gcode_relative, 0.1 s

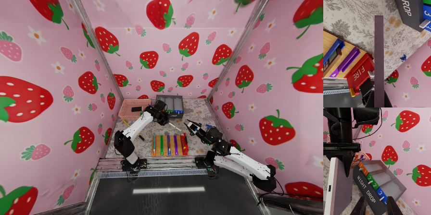R 208 -107 318, 78 62 -6, 55 -65 52, 30. L 272 22 222, 11 -55 -83, 67 -58 47, 9. Camera -119 87 893, 63 -2 -77, -3 -100 0

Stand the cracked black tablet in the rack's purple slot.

T1 G91 G1 X7.7 Y-15.2 Z-5.0 A-1.2 B3.2 C-2.5 S31.6
T2 G91 G1 X-22.6 Y-0.7 Z-0.2 A3.1 B-1.6 C-2.0 S0.0
